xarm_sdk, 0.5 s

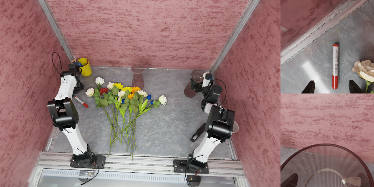R 522 -376 188, 96 26 -7, 27 -96 0, 91. L 406 457 127, 12 37 -92, 82 -56 -11, 52. Camera -131 -8 988, 54 2 -84, 5 -100 1
right.set_servo_cartesian([522.3, -375.5, 188.5, 178.2, -85.9, 17.2])
right.set_gripper_position(839)
left.set_servo_cartesian([405.7, 457.0, 126.8, -173.2, -21.8, 53.5])
left.set_gripper_position(482)

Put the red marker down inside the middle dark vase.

right.set_servo_cartesian([482.6, -380.6, 183.4, 194.3, -83.7, 3.1])
right.set_gripper_position(847)
left.set_servo_cartesian([439.4, 492.0, 45.4, -179.6, -22.1, 53.8])
left.set_gripper_position(349)
